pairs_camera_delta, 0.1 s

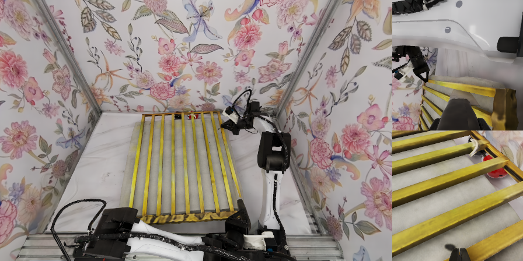R 149 -25 1011, -82 8 57, 36 -70 62, 0. L 161 295 633, 46 -37 81, 11 93 36, 33. Camera 842, 1 -66 -75

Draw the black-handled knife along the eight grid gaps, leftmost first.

R: position x=+1 y=+13 z=+12 rotation rx=-2.1 ry=+2.9 rz=-1.2 | L: position x=-6 y=+9 z=-6 rotation rx=-0.4 ry=-1.5 rz=+1.0 grip=-33
